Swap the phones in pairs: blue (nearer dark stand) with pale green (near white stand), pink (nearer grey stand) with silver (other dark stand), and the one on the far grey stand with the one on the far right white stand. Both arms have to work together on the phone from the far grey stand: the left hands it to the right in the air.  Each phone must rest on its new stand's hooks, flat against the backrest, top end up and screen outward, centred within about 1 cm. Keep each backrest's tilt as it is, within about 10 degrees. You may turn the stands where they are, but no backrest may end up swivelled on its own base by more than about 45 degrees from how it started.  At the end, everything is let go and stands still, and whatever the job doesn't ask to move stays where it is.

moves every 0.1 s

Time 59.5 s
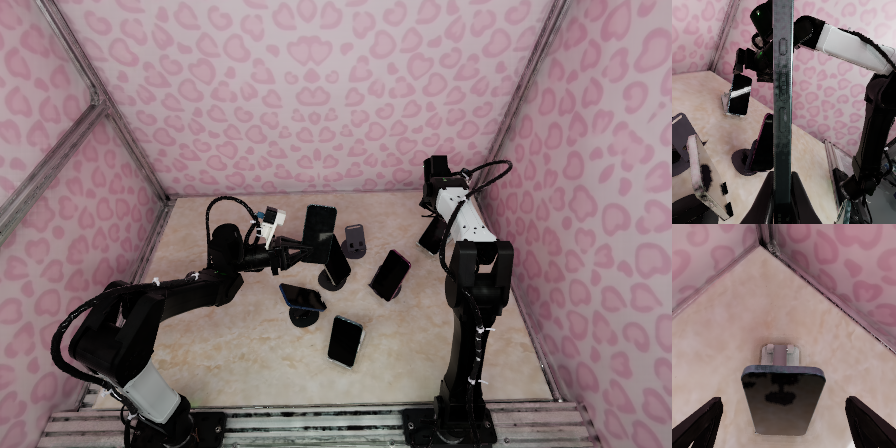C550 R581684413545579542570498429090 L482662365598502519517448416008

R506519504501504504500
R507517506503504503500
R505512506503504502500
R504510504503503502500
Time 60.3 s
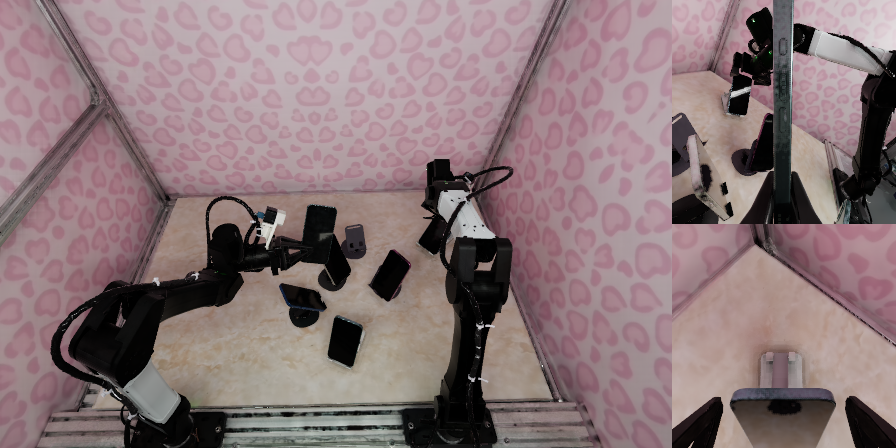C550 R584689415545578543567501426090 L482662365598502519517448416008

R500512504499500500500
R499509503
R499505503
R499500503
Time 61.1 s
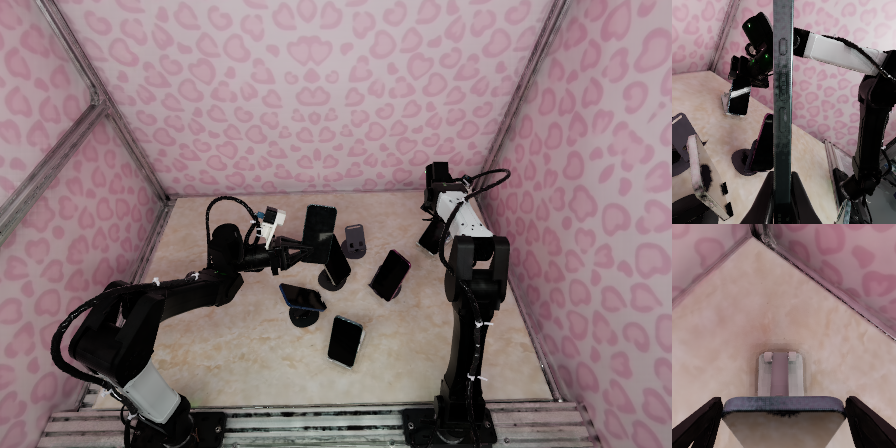C550 R584692416545579542567500426090 L482662365598502519517448416008

hold
hold
hold
hold
R500499500500500500493
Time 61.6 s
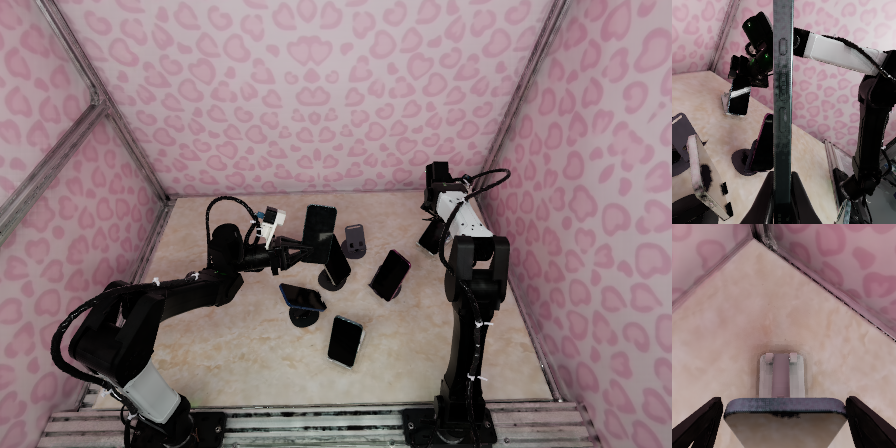C550 R584692416545579542567501426089 L482662365598502519517448416008

R500499500500500500493
R500500500500500500486
R500500499500500500486
R500501499500500500486
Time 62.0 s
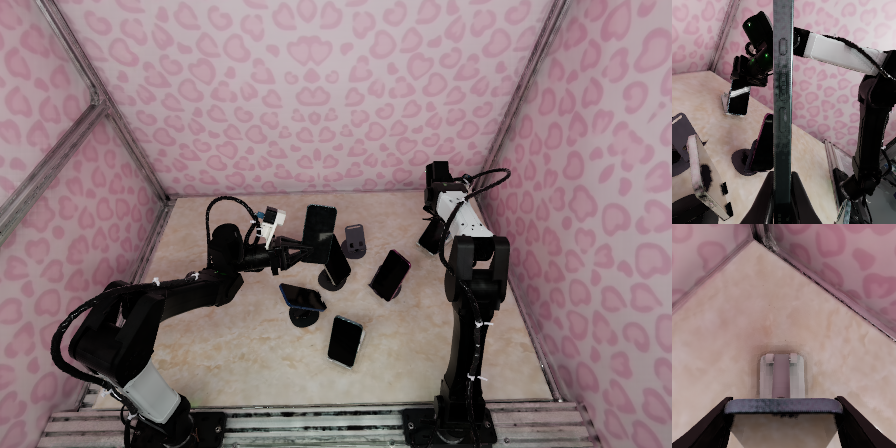C550 R584691416545579542567501426072 L482662365598502519517448416008

R500501499500500500486
R500501499500500501486
R500501499500500501493
R499501499500500500493
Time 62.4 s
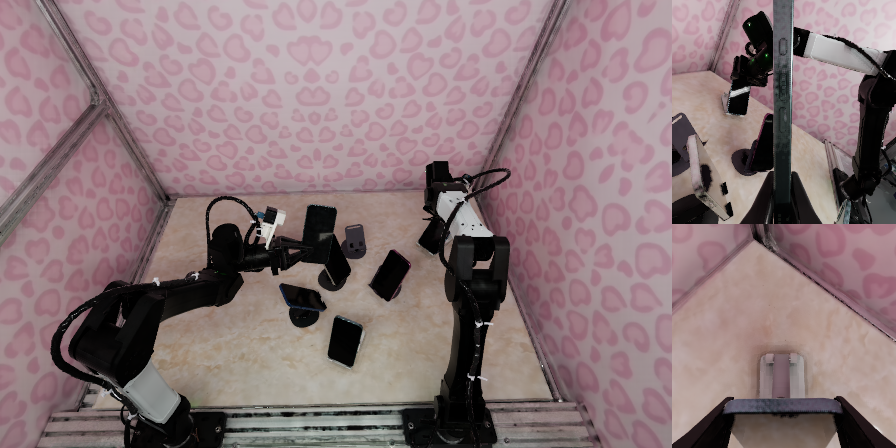C550 R584691416545579542567501426072 L482662365598502518517448416008

R501497500500500500493
R502493501
R505484501499501499490
R507474502499501498490
R509469503500502497490
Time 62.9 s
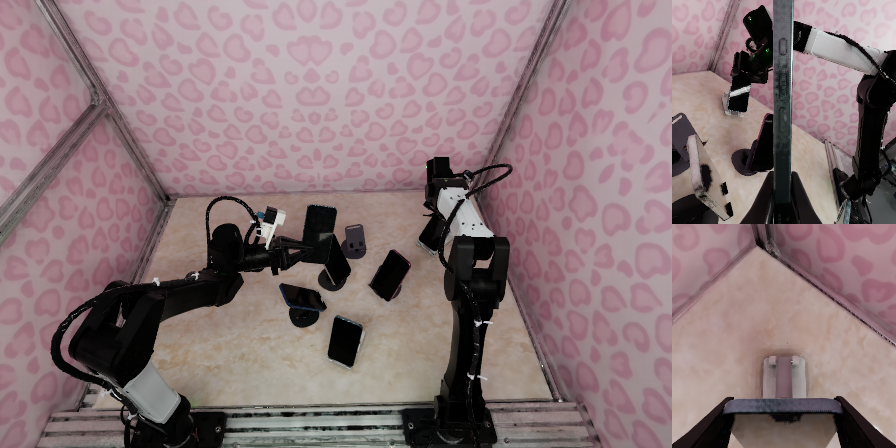C550 R584687418545578543567502426072 L482662365598502518517448416008

R509470501501502496490
R510475498500502496490
R510478496499501495490
R509474496499501495490
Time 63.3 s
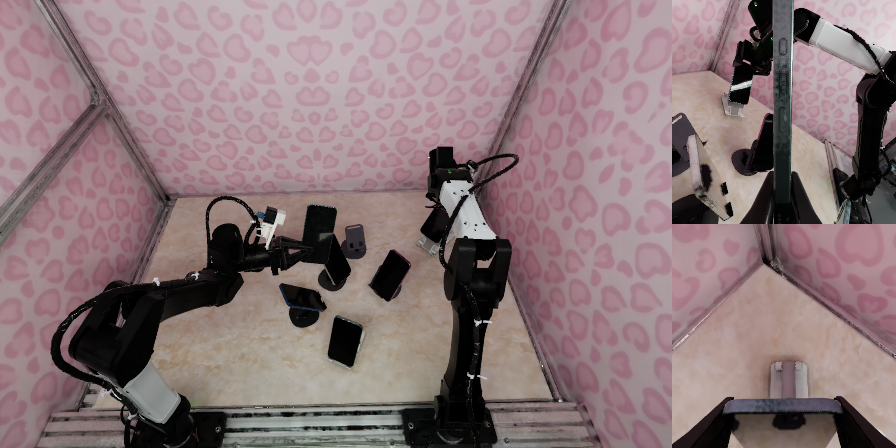C550 R584680419545577545568503426072 L482662365598502518517448416008

R509469497500501495490
R507461496501500495490
R505457494502500495490
R502465490500499495490
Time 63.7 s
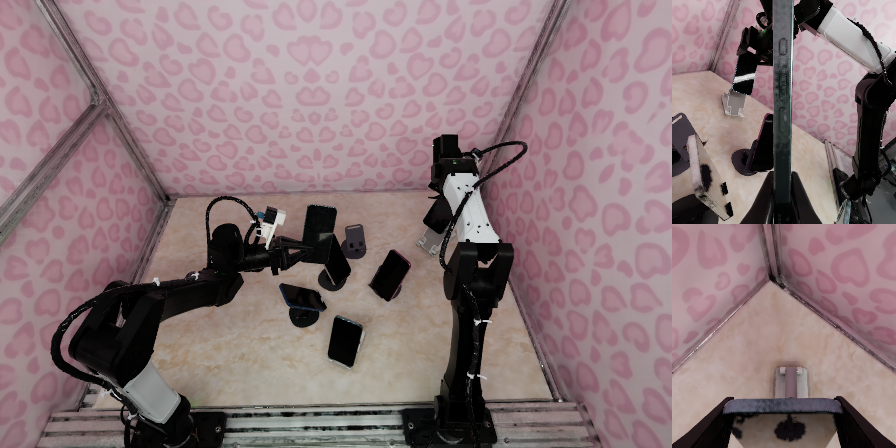C550 R584669420545575548568505427072 L482662365598502518517448416008

R500473488499497496490
R495483489498494496490
R491484491499490497490
R485485493500485498490
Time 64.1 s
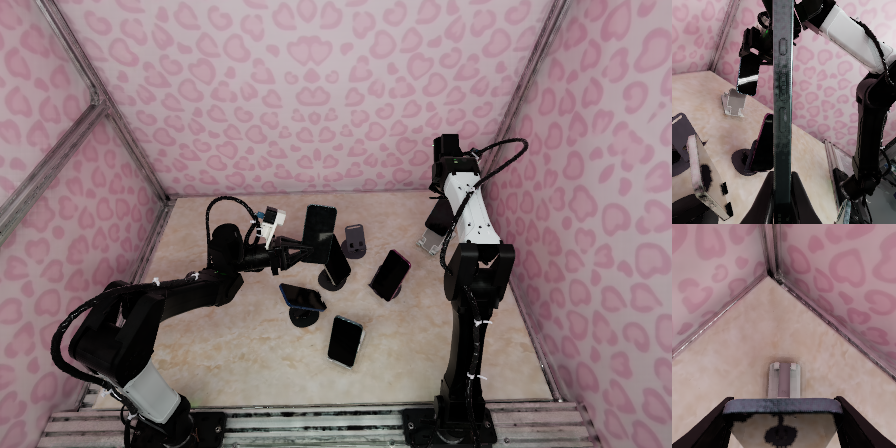C550 R584670417544577546572500431072 L482662365598502518517448416008

R478482498502480499490
R472478502504476500490
R468477505505473500490
R466477504505472500490
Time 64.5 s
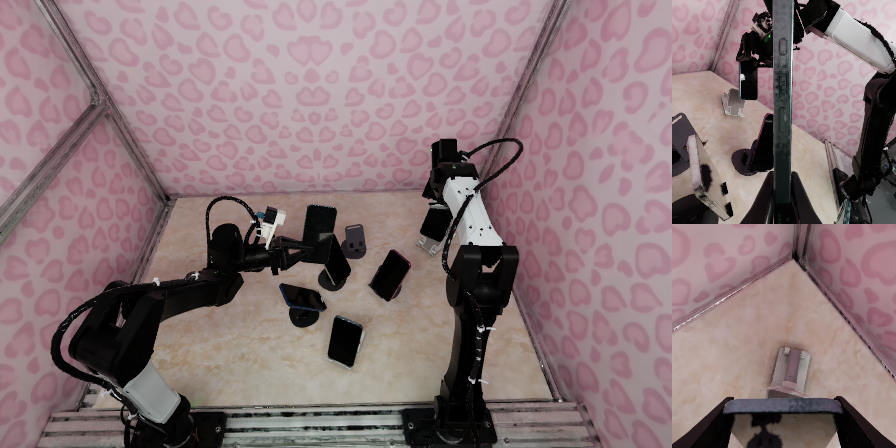C550 R577672416533580551585499447072 L482662365598502518517448416008

R466478504505471501490
R466478504505470501490
R466478503505470501490
R464479502505470501490
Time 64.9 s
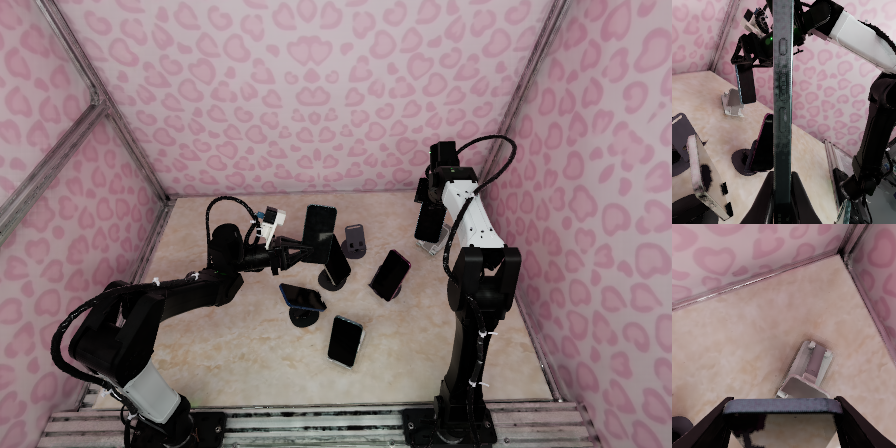C550 R568673417517582555596501471072 L482662365598502518517448416008

R463479501504470501490
R463479501505470501490
R466479500505472502490
R472479499505477501490
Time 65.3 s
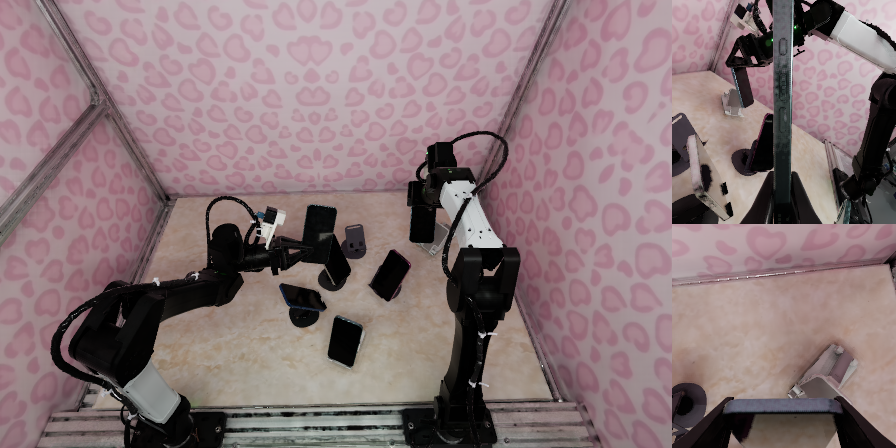C550 R560674417501583556600502495072 L482662365598502518517448416008

R475479499505480501490
R477479499504483501490
R479480499504484501490
R481480499504486502490
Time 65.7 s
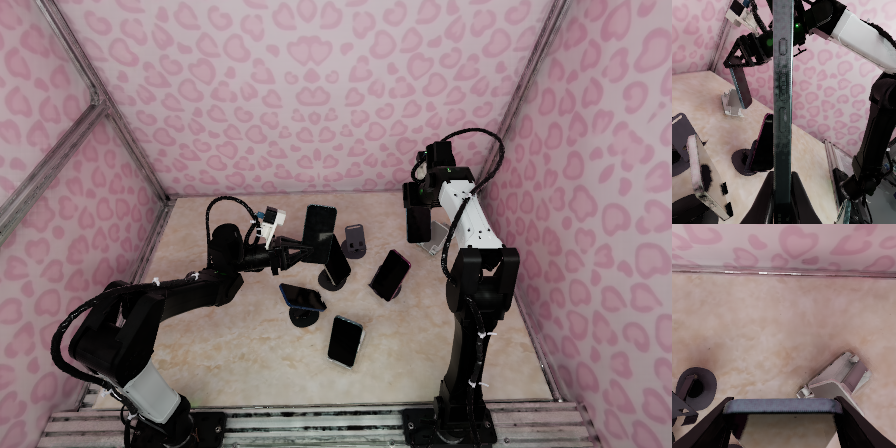C550 R555673417492582556600503509072 L482662365598502518517448416008

R485483499504489502490
R485485499503489502490
R485485499503489501490
R485486499502489501490
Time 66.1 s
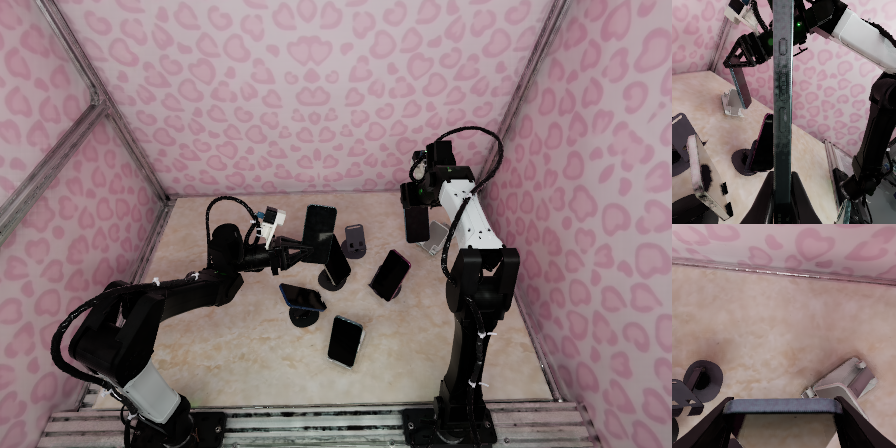C550 R553672416488582556599504517072 L482662365598502518517448416008

R487487500503491501490
R489489501502493502490
R491492501502495502490
R492492501502496501490
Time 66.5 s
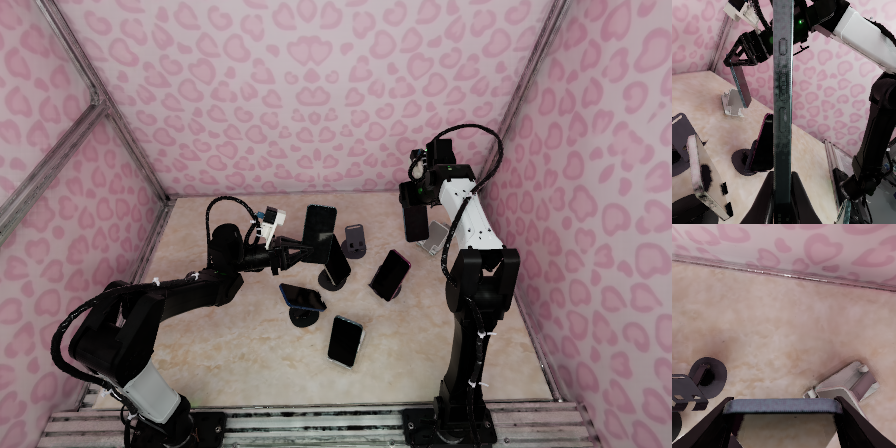C550 R551671416485582556598504520072 L482662365598502518517448416008

R492492501502497501490
R493492501502497501490
R493492501502497501490
R496493501
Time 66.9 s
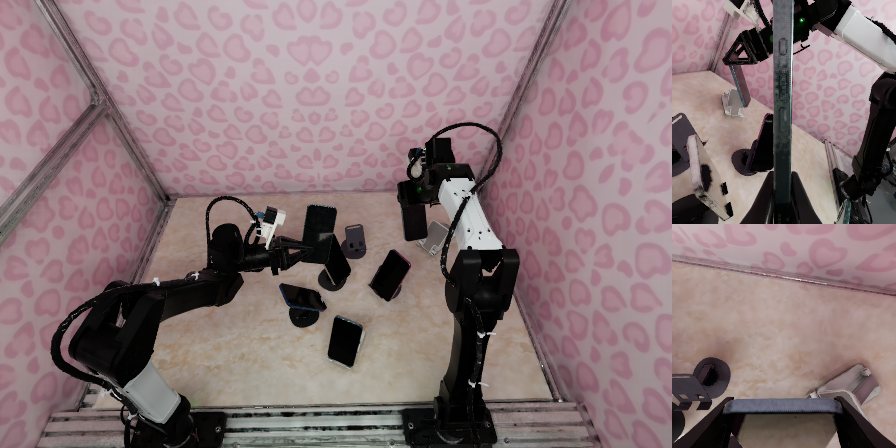C550 R550670416484581556597504523072 L482662365598502518517448416008

R498496500
hold
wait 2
R498501501
R494502502500500499490
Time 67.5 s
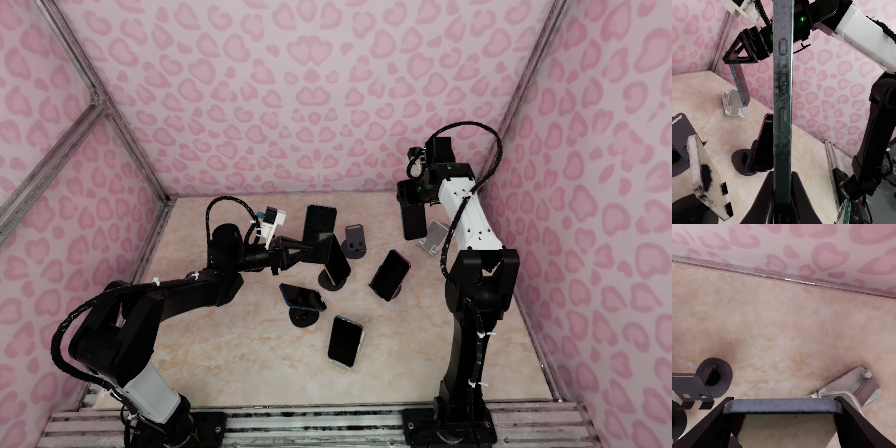C550 R549669416483581556597504524072 L482662365598502518517448416008

R486502504501500497490
R480503507502501495490
R471504510502502495490
R466504512503503496490
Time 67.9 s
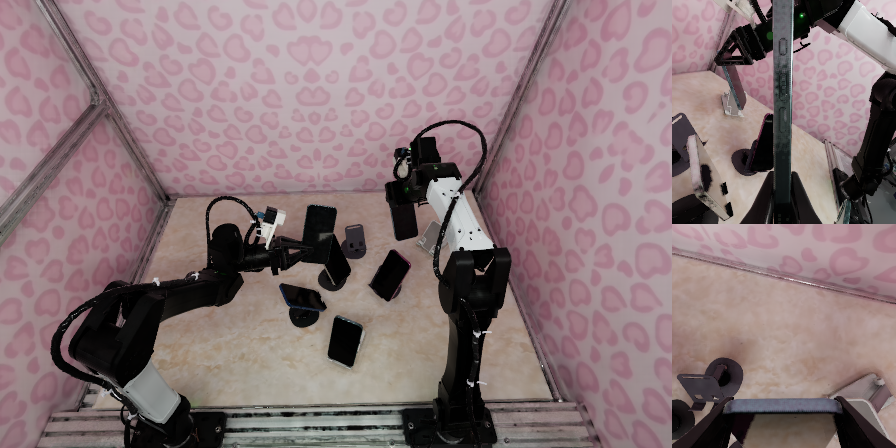C550 R540670417483581556596501528072 L482662365598502518517448416008

R475503512503505497490
R475504511503506498490
R474502512503507499490
R478502512503507499490
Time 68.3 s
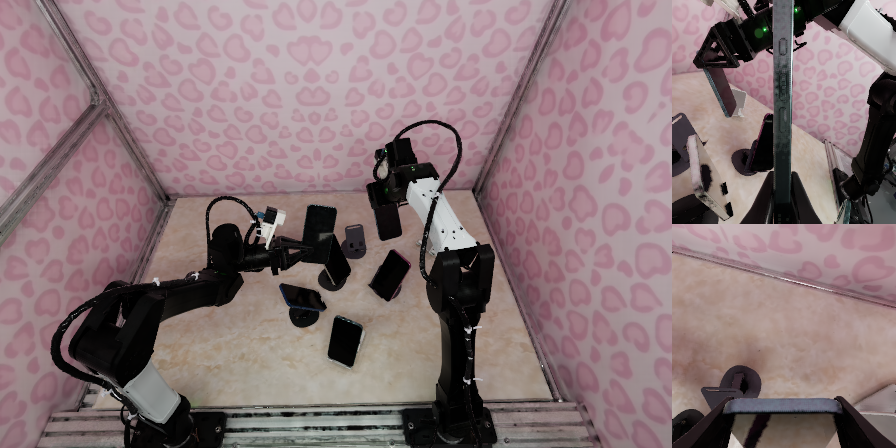C550 R528671418483581556596499529072 L482662365598502518517448416008

R473504511502507499490
R470506508501507499490
R476506507501507499490
R475510505500507500490
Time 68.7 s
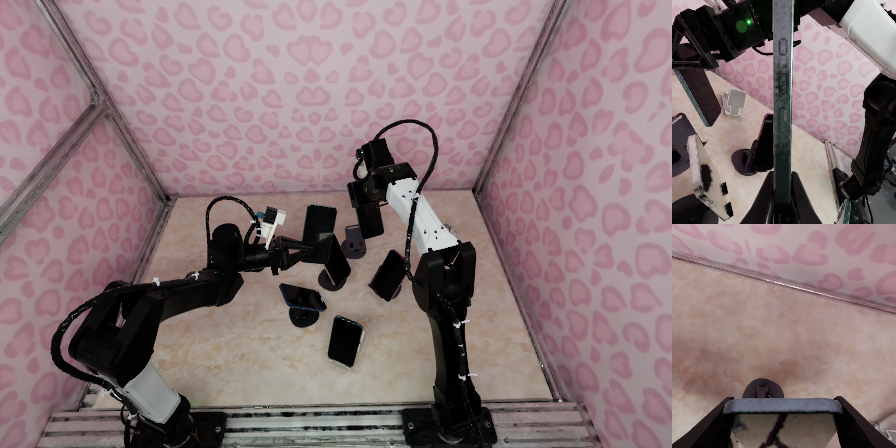C550 R515672419483580558596500529072 L482662365598502518517448416008

R474512505499507500490
R484509506500507499490
R488511507501507500490
R493513506501507501490
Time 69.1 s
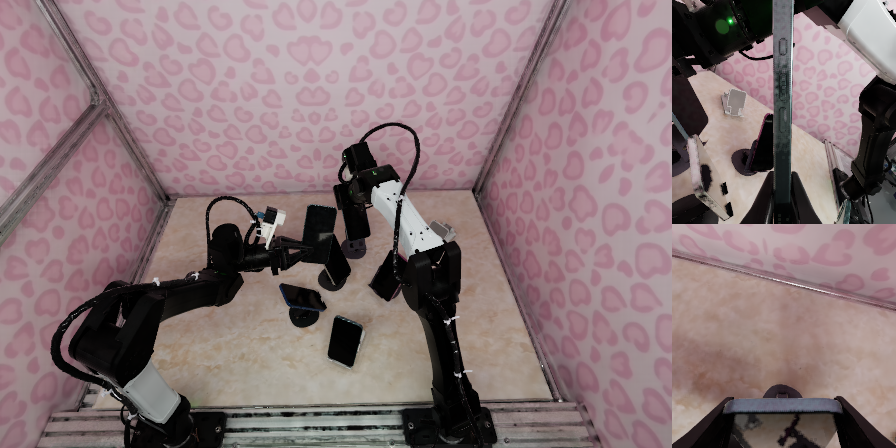C550 R507674420482580557596501529072 L482662365598502518517448416008

R499510507502507502490
R502510507504506502490
R503516504502505501490
R505514500502505500490
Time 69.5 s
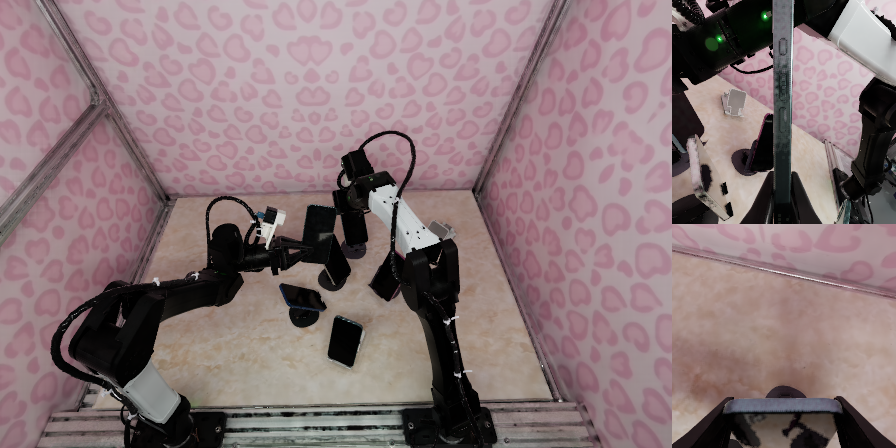C550 R506681420483581555596502527072 L482662365598502518517448416008

R504502500504505501490
R504497501505504501490
R504487501506504501490
R503486501506504502490
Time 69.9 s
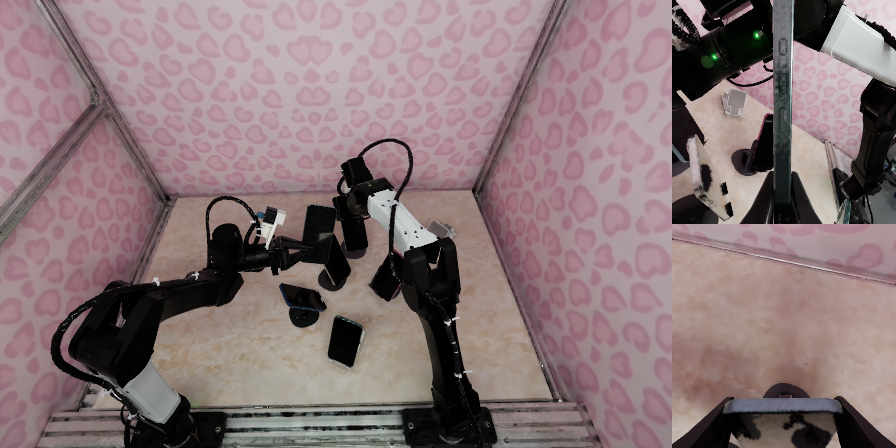C550 R506686419483582554596502526072 L482662365598502518517448416008

R503490500504504502490
R502493500503504502490
R502496499502504502490
R502498498502504502490
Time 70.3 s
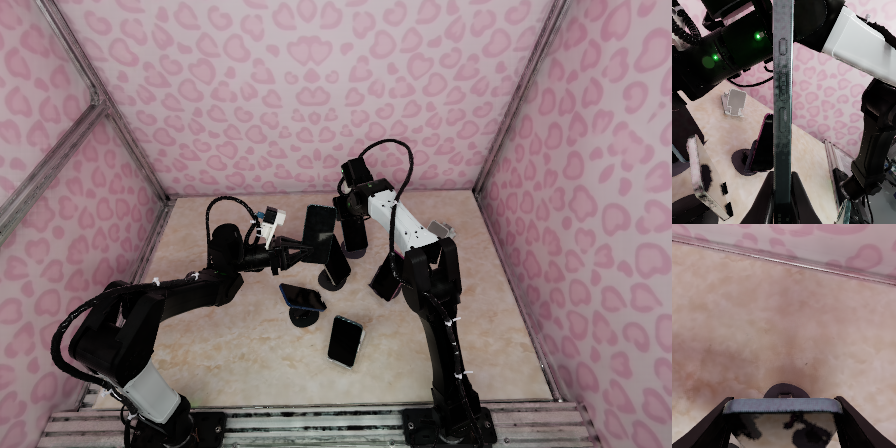C550 R506686419483582555597503526072 L482662365598502518517448416008

R501501497501504502490
R502501498501504501490
R502502498500504501490
R502501498500503501490
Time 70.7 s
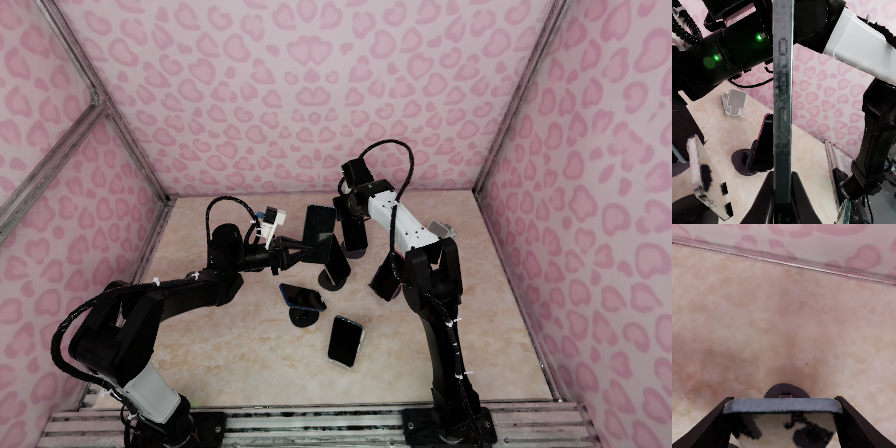C550 R506686419483582555597503525072 L482662365598502518517448416008

R502501498500503501490
R502501498500503501490
R502501498500503501490
R502502498
R501501499
